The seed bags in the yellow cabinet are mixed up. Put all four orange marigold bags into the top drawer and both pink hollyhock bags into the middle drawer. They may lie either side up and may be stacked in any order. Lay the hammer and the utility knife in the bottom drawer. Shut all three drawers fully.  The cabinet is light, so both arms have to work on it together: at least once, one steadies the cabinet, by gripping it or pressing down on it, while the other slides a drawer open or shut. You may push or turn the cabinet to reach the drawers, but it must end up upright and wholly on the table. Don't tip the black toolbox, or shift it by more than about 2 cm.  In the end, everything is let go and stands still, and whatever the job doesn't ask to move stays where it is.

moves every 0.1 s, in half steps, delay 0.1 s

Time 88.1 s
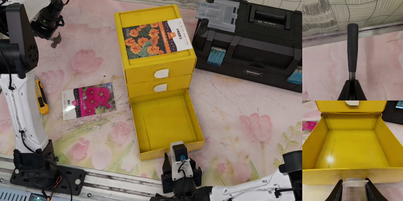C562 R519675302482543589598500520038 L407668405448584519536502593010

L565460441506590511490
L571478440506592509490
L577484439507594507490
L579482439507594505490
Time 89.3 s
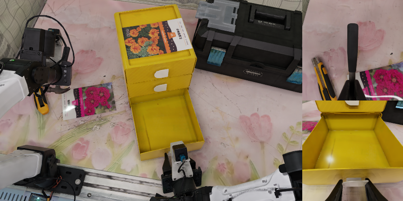C562 R519675302482543589598500520038 L436659359495581559599512492010

L585502401496596503490
L585502399496596503490
L583502397496596503490
L581502398496594503490
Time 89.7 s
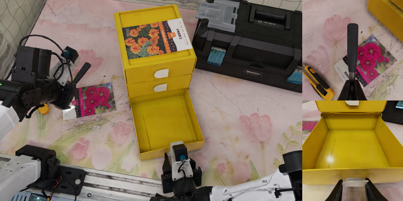C562 R519675302482543589598500520038 L446658344517581556586515452010

L578502396496592503490
L582498406498592500490
L583494412502590500490
L587490427500586498490
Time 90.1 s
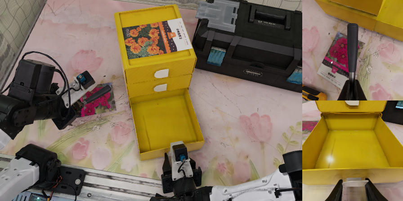C562 R519675302482543589598500520038 L456657329536582545557519420010

L591490439500582498490
L619480471503568491490
L648468498508556485490
L667462530511546480490
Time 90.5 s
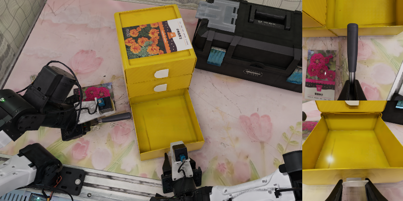C562 R519675302482543589598500520038 L468659318546586524518517403010

L671462553510536476490
L670464562508532476490
L670468560507534479490
L655466546507534479490
